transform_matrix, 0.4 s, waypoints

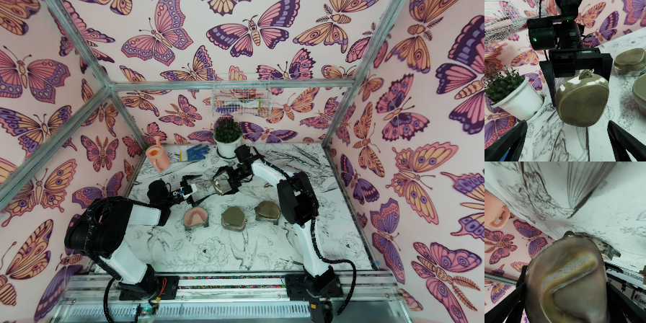R 377 60 110, -19 83 -53, -76 -46 -46, 89. L 359 129 132, 47 -88 -9, -79 -37 -48, 95. Camera -49 -48 798, 64 0 -77, -1 -100 -1
right matrix: 0.629 -0.755 -0.186 0.377 -0.312 -0.463 0.830 0.060 -0.712 -0.464 -0.527 0.110; gripper: 0.089
left matrix: -0.387 -0.794 0.469 0.359 -0.297 -0.374 -0.879 0.129 0.873 -0.480 -0.091 0.132; gripper: 0.095

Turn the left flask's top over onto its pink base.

right matrix: 0.553 -0.809 -0.200 0.371 -0.227 -0.378 0.898 0.059 -0.801 -0.451 -0.393 0.145; gripper: 0.060
left matrix: -0.393 -0.793 0.465 0.364 -0.309 -0.362 -0.879 0.117 0.866 -0.489 -0.103 0.125
